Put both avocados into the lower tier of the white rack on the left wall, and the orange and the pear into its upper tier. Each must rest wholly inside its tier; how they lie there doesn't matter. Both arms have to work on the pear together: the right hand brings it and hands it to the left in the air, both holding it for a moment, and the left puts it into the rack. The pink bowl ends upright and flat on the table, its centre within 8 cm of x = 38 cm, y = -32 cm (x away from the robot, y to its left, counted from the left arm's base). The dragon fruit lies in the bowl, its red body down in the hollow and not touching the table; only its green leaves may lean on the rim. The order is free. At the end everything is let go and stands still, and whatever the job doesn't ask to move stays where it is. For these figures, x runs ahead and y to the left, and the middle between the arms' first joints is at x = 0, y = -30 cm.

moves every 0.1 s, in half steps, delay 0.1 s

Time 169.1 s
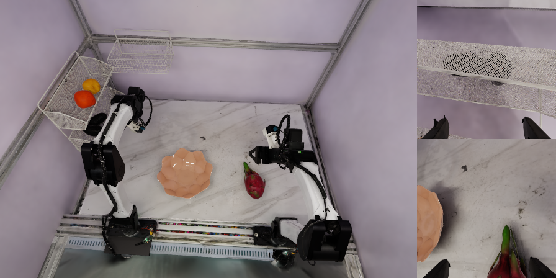C556 R549703366450573546586541529073 L395689398423560521484514402066

R352558499436472531491 L554486442545458461505
R353558497434474525494 L536484445554452448505
R369550493437478519493 L530484450560452442506
R385544490441482514495 L527484456564452437500
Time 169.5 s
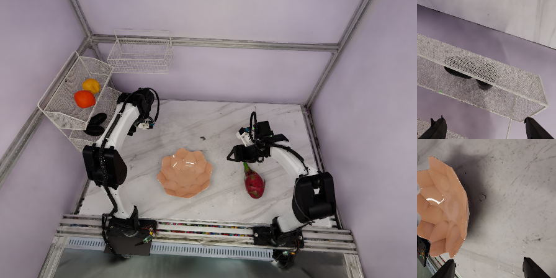C556 R525716367436576511576560525062 L404688393430568522505536407071

R415528486453486511495 L525492460561452433505
R437520485460490507500 L524500466559452432500
R465506481472494506500 L528502476559454430505
R481498481480498505500 L531500480561456427500
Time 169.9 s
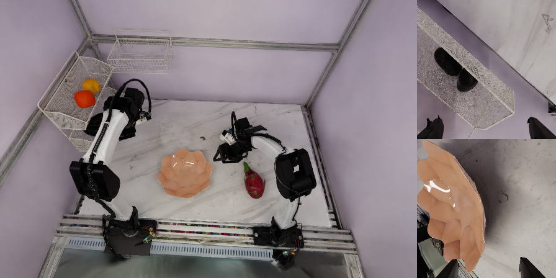C556 R512722368434574491572567519057 L406685386447580529540554425077

R493496480484500503500 L533496484563458425505
R495496482486500503500 L535492487563458423500
R495496484488498503500 L537486491562460421505
R495496486488498503500 L538486495562462421500
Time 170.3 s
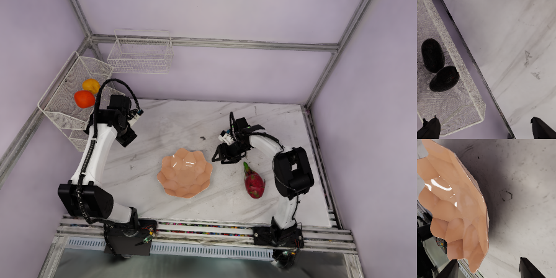C556 R511722367433574488572568516057 L409685380467585542572551453083

R495498488490498503500 L538484495560466419505
R495500492494498502500 L540480497560468417500
R497502492 L538476501557476424500
L538474505551482428500
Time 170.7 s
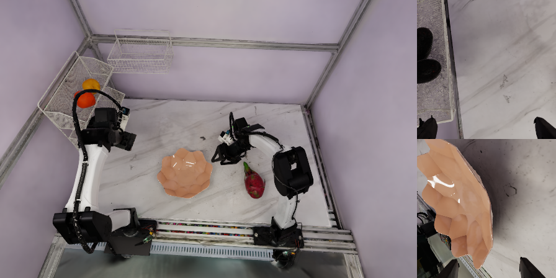C556 R510722365432572485571569514057 L411685376486580559594529482088

L535476510542488443500
L531476512535494453500
L525480514526500470500
L517482515519502483500
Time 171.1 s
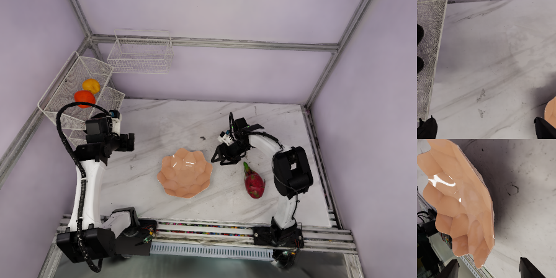C556 R510722365432572485570570513057 L414684374500571570600505495088

L513484515515504491500
L511488511512504495500
L509490509510504497500
L507492508510502497500
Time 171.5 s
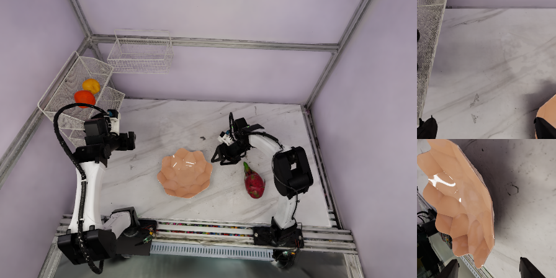C556 R510722365432572485570570513057 L415683375504568573600500495088

L504492506508502499500
L504492504506502500500
L502494502
hold
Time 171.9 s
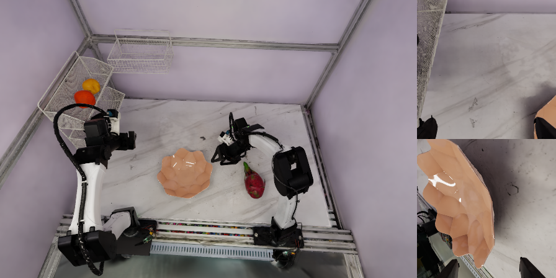C556 R510722365432572485570570514057 L416682376505566575600499494088

hold
hold
hold
R492520499
R484538495
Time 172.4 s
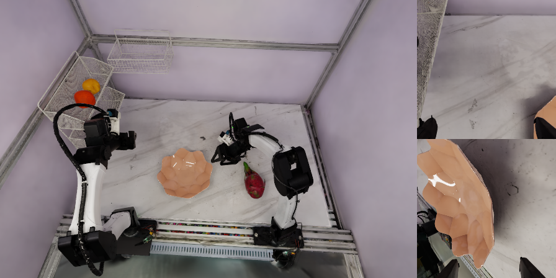C556 R510722365432572485570570514057 L416681376505565576600499494088

R473546494
R468548496
R464540505
R464536507
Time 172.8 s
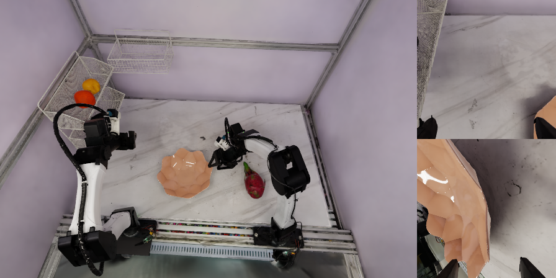C556 R506729362432572482570570515057 L416682376505565576600499494088

R467534508502506498500
R471532508502506498500
R483522511502506498500
R495514512502508496500
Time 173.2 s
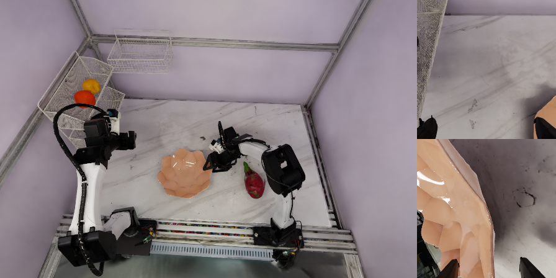C556 R500734361432571482569570516057 L416681376505565576600499494088

R501508514502508496492
R503506512500506496492
R505506508500506496484
R505506508500504496484
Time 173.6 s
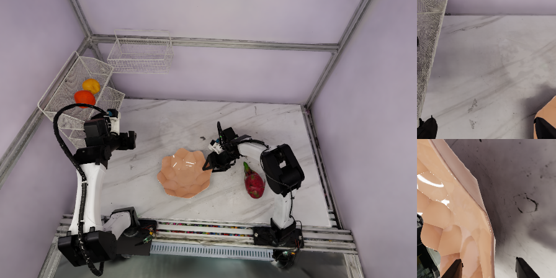C556 R499734362432571483569571515047 L416681376505565576600499494088

R505506508500504496484
R504504506500504496484
R502502504500502498484
R500500504500502500485
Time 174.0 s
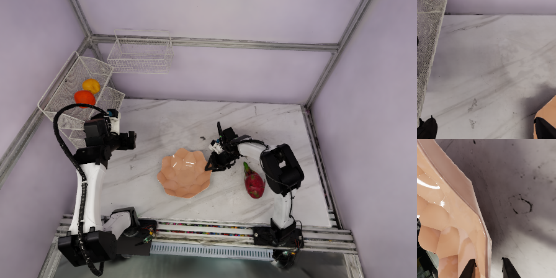C556 R500735362433572484571569514022 L416682376505566575600499494088

R500498504500500500488
R500498502500500500491
R500498502500500500494
hold
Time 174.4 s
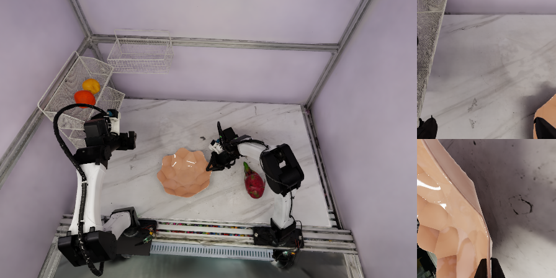C556 R499735362432572484570570514004 L416682376505566575600499494088

hold
hold
hold
hold
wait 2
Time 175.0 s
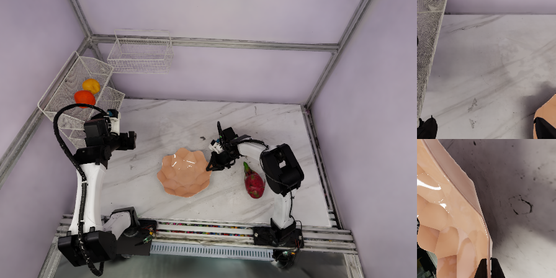C556 R500735363432572484571569514004 L416682376505566575600499494088

hold
hold
R502476502
R502452504
R517440519502504502497
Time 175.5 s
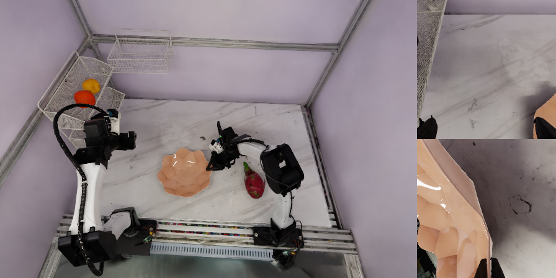C556 R500734363434573484572568513004 L416682376505566575600499494088

R528430532502508506497
R552438560503514508497
R568446579505518510497
R577458591507520510497
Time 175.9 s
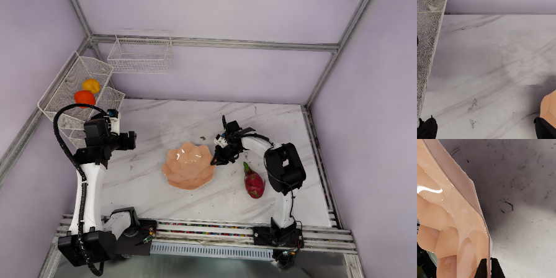C556 R506729370435575488575566507004 L416682376505566575600499494088

R579476589503520510497
R568490575501516508497
R557490566501514508497
R538498549503508510497
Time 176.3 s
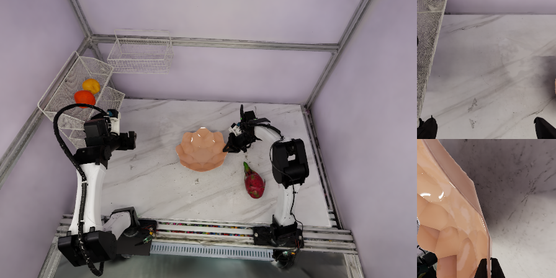C556 R521728385434575498575566497004 L416682376505566575600499494088

R523506538505506510497
R507518520505502510497
R495524510505498512497
R490522507507496512497
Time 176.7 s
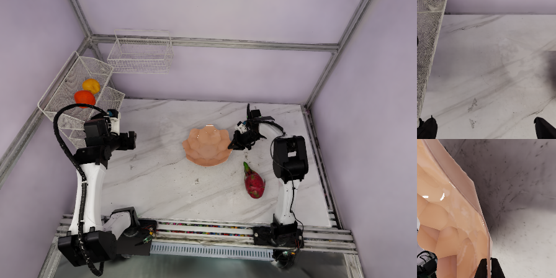C556 R526731391434575501575566493004 L416682376505566575600499494088

R490522503505496512497
R492514501505498510497
R494510496503498508497
R496508494500498506497
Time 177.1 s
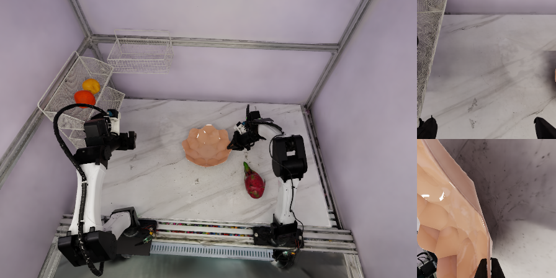C556 R526734392433574502574567495004 L416682376505566575600499494088

R498506494
R497506492
R497506492
R497506492
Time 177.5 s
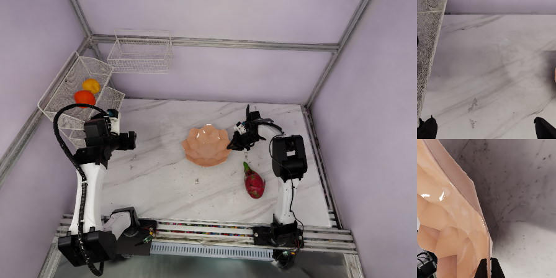C556 R526734392432573503573568496004 L416682376505566575600499494088

R498504494
R498502494
R498502494
R498502494
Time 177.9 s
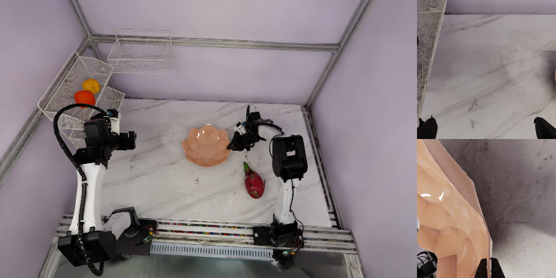C556 R525735392431573503573569497004 L416682376505566575600499494088

R500502494
R500500496
hold
hold
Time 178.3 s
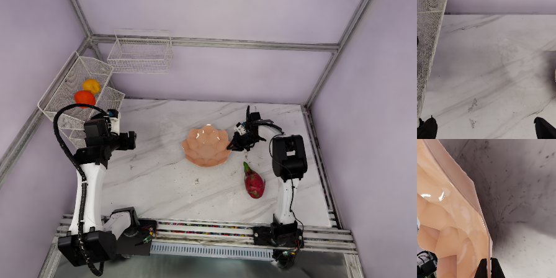C556 R525735392431572503572569496004 L416682376505566575600499494088

hold
R500500498498500500540
R500500498498500500540
R500498500500500500539
R500492506504500502514
R519472507506500502507
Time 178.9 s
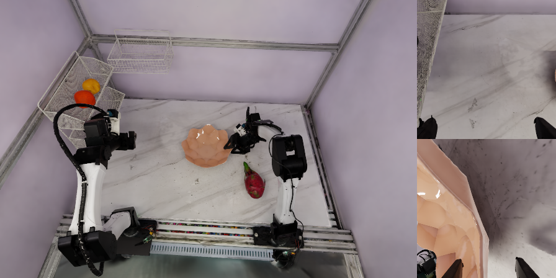C556 R525736390431573500572569494052 L416682376505566575600499494088

R536454505
R562428500506500500500
R576400497508498497500
R570398467511490483508
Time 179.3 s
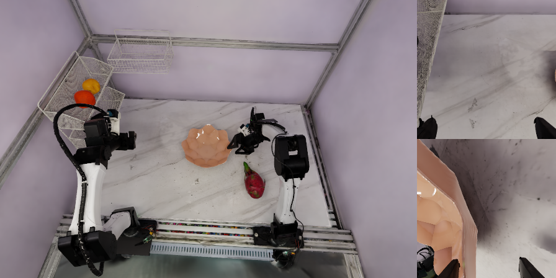C556 R532734390432573499573568492056 L416682376505566575600499494088

R561408433512482469508
R556436386512472447514
R557464351509466431511
R560484333508462419516
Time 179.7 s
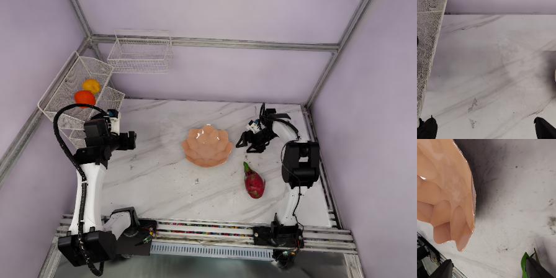C556 R542722381442582499582558501070 L416682376505566575600499494088

R567488339512460415510
R568490363514464419512
R570490385517470427507
R562490419516478441507
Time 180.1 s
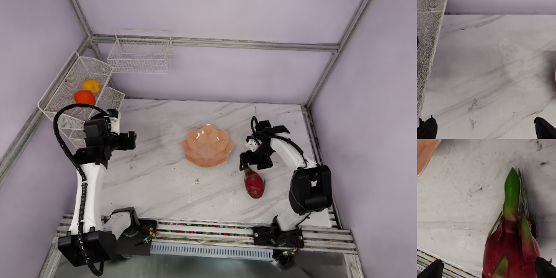C556 R547720354476597493594525521087 L416682376505566575600499494088

R554492442514484451500
R540492471512492467500
R529492488508498477500
R522490500507502485500
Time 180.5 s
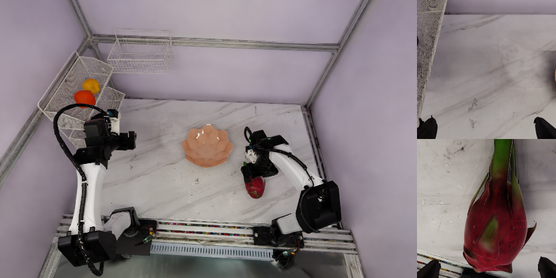C556 R552720345495600496594506532092 L416682376505566575600499494088

R516490501507502489500
R512490501506502494500
R510490501506502494500
R508490501506502496500
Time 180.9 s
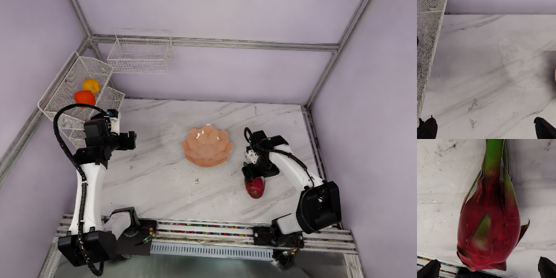C556 R554720345499600496595503532092 L416682376505566575600499494088

R506492502506502496500
R502494500
R500498500
hold
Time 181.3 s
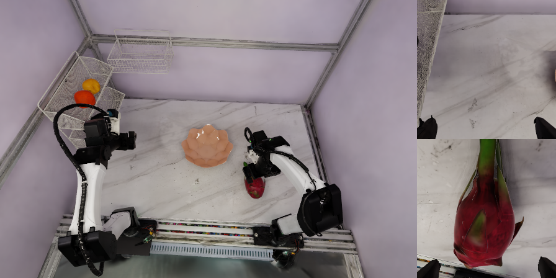C556 R554719345501600499595500532092 L416682376505566575600499494088

hold
hold
R498524496500506502500
R495548492500510502500
R493566492500512502500
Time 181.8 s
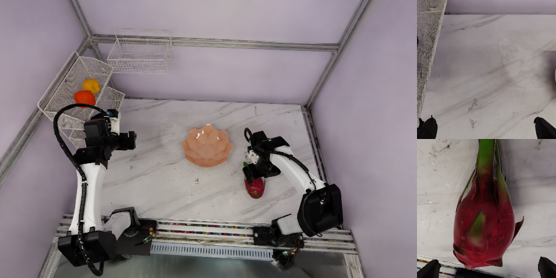C556 R555720344501600498595499530092 L416682376505566575600499494088

R490568501502510502500
R489562513506508504500
R489560517506504504500
R491558517504502504500
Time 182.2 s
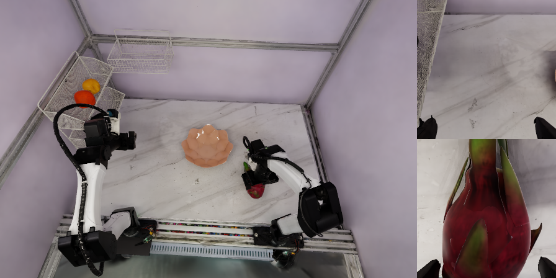C556 R555730341502600497597499526092 L416682376505566575600499494088

R491556515
R491538515
R493522513
R493512511
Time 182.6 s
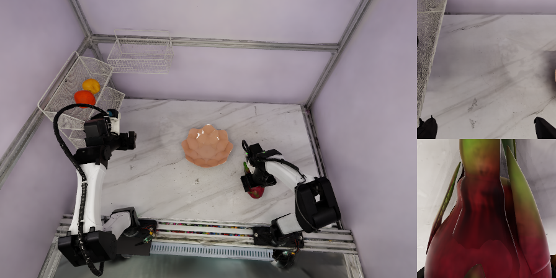C556 R555737342502600498597499525092 L416682376505566575600499494088

R494510506
R496510502500500502495
R496510500498500502495
R496508500498500502490
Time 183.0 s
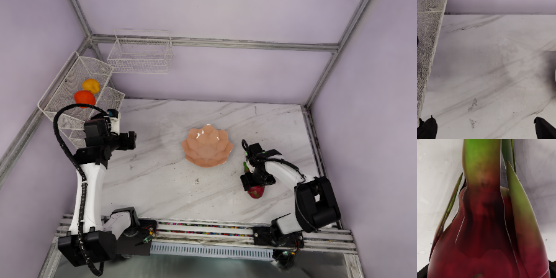C556 R554737343501600500597499525089 L416682376505566575600499494088

R496506500498500502490
R498504500500500502490
R498504500498500500490
R498504498498500500490
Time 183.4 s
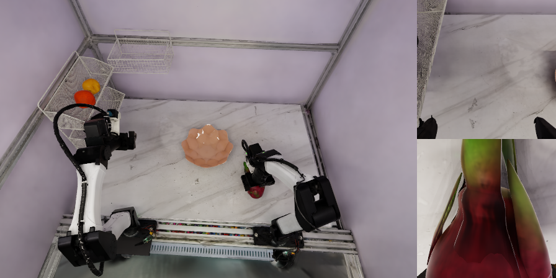C556 R554738343501600499597499525084 L416682376505566575600499494088

R498504498498500500495
R498504498498500500495
R498502498498500500495
R498504498498500500505
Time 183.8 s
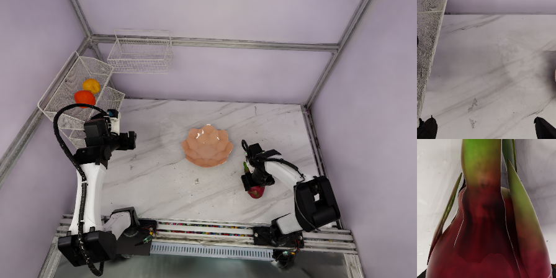C556 R554738343501600499597499525084 L416682376505566575600499494088

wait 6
R498474498
R498446498
R492402507500498502500
R485368515504496504500
R460370535508488505500
R441392542508482505500
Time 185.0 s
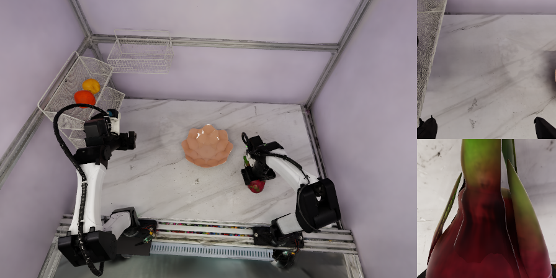C556 R552725347500600502597499526084 L416682376505566575600499494088

R416428560506474506500
R399454577508468505500
R387470594513464509500
R381474605517462513500
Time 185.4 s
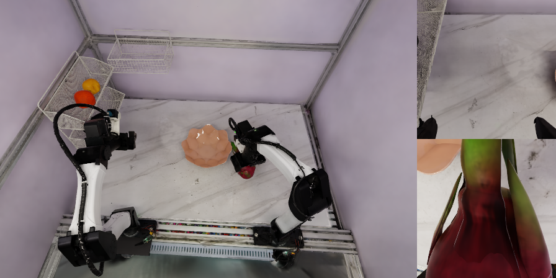C556 R538714358497600507592500539084 L416682376505566575600499494088

R378484613521460515500
R374494617523460516500
R378506613523460516500
R382512609523460516500
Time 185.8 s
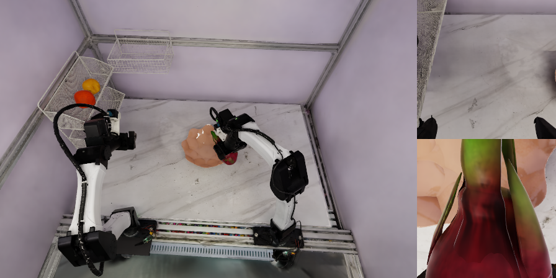C556 R520715375491599513584501555084 L416682376505566575600499494088

R402524589521466515500
R419534574521472513500
R445550548515480509500
R460560535513486509500
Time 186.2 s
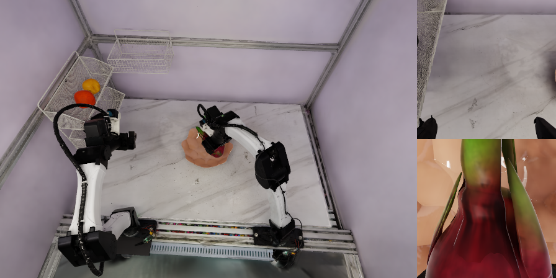C556 R507723387485597517575500566084 L416682376505566575600499494088

R474556524511490509500
R481554515509492507500
R481540515507494508500
R481532517509494507500
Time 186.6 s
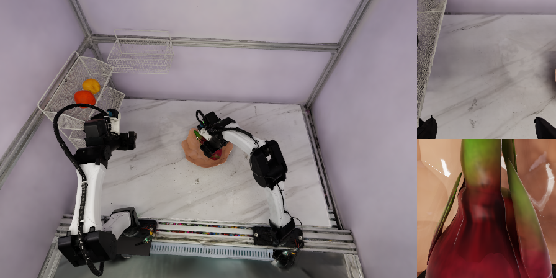C556 R505733389484597519573499568084 L416682376505566575600499494088

R483518515507494508500
R485508511504496506500
R487502509504496504500
R488502507502496504500
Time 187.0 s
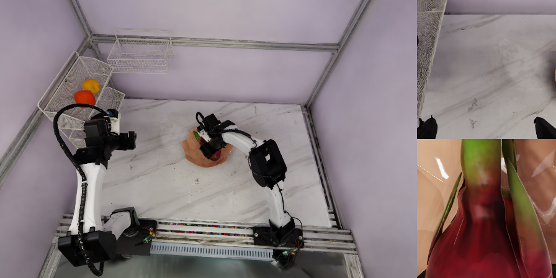C556 R504736390482596520573499569084 L416682376505566575600499494088

R488502507502496504500
R488502507
R490500505
R492498503
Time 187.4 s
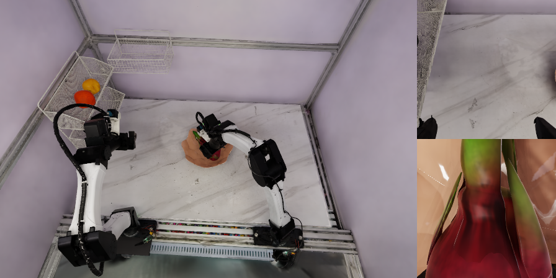C556 R504736391481596521572499569084 L416682376505566575600499494088

R494498502
R496496502
R498496502
R498496502
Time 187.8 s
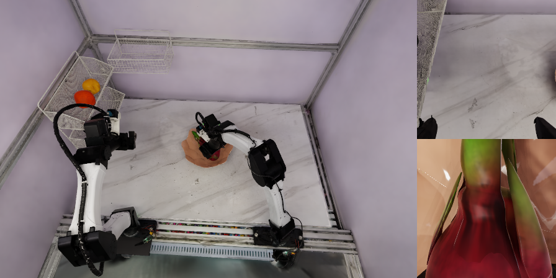C556 R503736391480596521572499570084 L416682376505566575600499494088

R498496502
R498496502
R498496502
hold
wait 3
